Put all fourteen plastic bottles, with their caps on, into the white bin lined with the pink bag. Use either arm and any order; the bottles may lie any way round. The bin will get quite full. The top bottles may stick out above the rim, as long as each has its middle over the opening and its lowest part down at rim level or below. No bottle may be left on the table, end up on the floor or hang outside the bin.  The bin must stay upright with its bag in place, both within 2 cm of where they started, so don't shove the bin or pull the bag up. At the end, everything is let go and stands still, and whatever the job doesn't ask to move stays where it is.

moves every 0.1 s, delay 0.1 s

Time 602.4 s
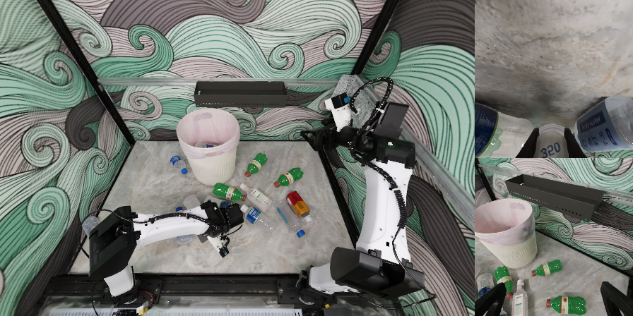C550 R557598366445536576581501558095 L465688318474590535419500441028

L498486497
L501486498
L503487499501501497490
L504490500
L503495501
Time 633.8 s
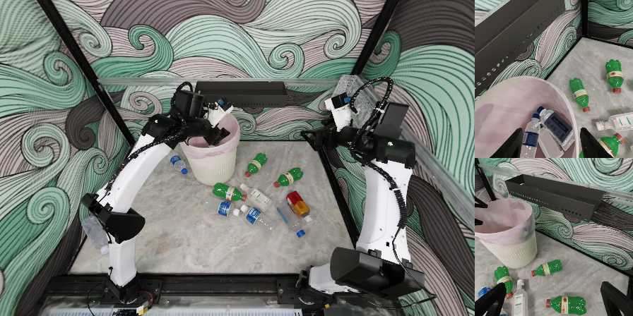C550 R557598366446536576581501558095 L485613379553556564559530425082

L521504462502513510512
L519507462502513511506
L517510464501512511500
L516516465501512513500
L514520466500512514500
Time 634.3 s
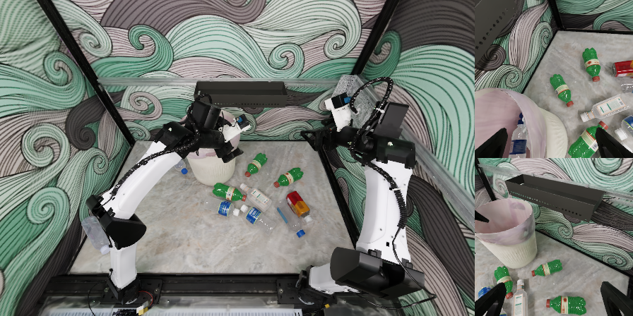C550 R557598366446536576581501558095 L497618366557562554540536416093

L513521469500511514500
L512526471499512514500
L513532472499512515500
L513536475498511516500
L514541474498512517500
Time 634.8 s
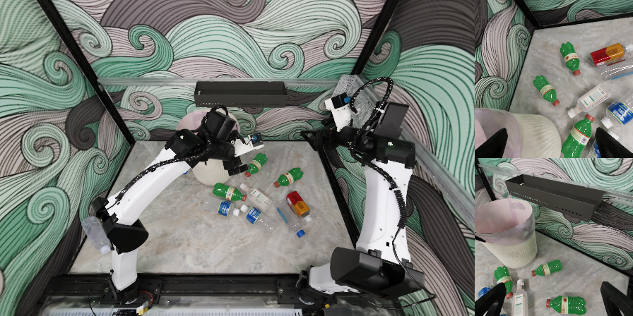C550 R557598366446536576581501558095 L505624355557568545520542411093

L514544474497513518500
L511539476498511516500
L510539475498512516500
L510538474499513516500
L508536476499512516500
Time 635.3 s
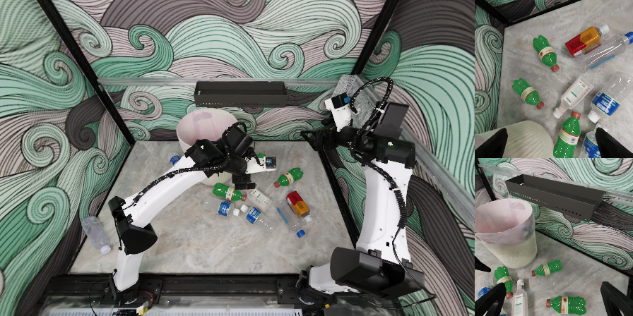C550 R557598366446536576581501558095 L513636346553578534497542409093

L508540475499513516500
L508540474499514517500
L506533477500512515500
L506535475500513515500
L506535474500514515500
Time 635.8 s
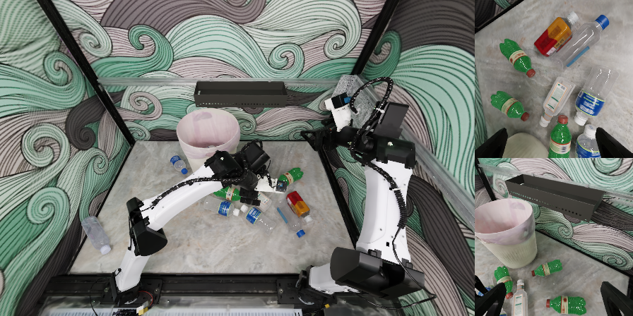C550 R557598366446536576581501558095 L520650336545586524474538411093

L504530476500513514500
L503532476500514514500
L501531477500513513500
L500528479500512512500
L498524482500509511500
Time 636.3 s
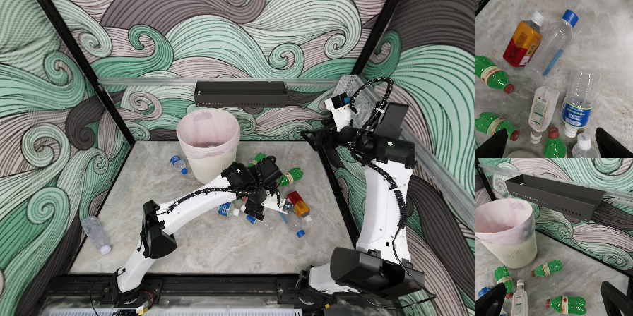C550 R557598366446536576581501558095 L525659328540590517455535418093

L496524484500508511500
L494521487500506511500
L494518489500505510500
L493516490500504509500
L493513491500504508500
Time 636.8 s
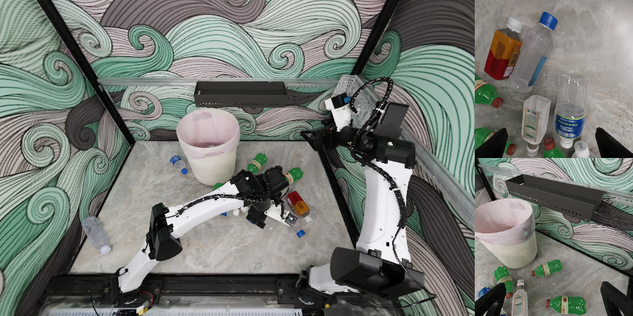C550 R557598366446536576581501558095 L527666323535593514445532423093

L493512491500504507500
L493513491499504508500
L493515490499503508500
L492514492499502508500
L491511493499501507500
